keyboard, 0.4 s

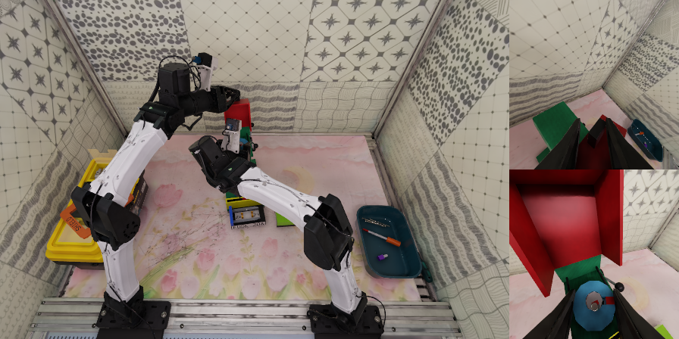R -49 598 552, 26 31 91, 96 0 -27, 52. L -68 473 632, 72 26 65, 69 -39 -61, 35. Camera 883, 0 80 60, 100 0 0

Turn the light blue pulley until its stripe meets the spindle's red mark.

R> r1 w1 x7 L> x1
